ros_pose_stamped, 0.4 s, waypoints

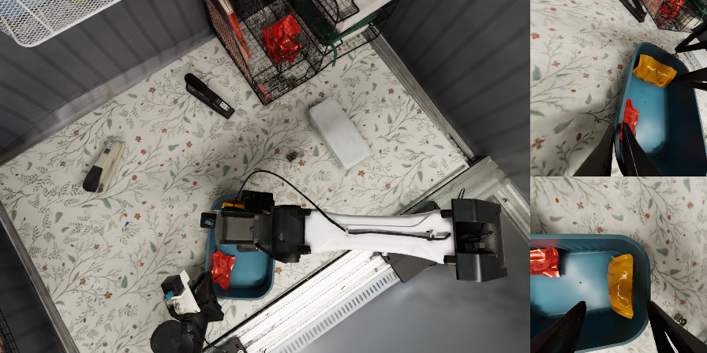R 262 25 92, 30 20 -93, 78 -62 12, 76. L 196 184 69, 58 -47 -66, -35 -88 32, 9. Camera 231 -6 774, 13 -9 -99, -55 -84 0
right_pose: {position: {x: 0.2621, y: 0.0251, z: 0.0919}, orientation: {x: -0.880, y: -0.437, z: -0.184, w: 0.022}}
right_gripper: {position: 0.0756}
left_pose: {position: {x: 0.1963, y: 0.1837, z: 0.0685}, orientation: {x: 0.905, y: -0.111, z: 0.349, w: 0.217}}
left_gripper: {position: 0.0090}

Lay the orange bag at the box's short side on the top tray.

right_pose: {position: {x: 0.2690, y: 0.0374, z: 0.0564}, orientation: {x: -0.877, y: -0.446, z: -0.178, w: 0.023}}
right_gripper: {position: 0.0764}
left_gripper: {position: 0.0053}
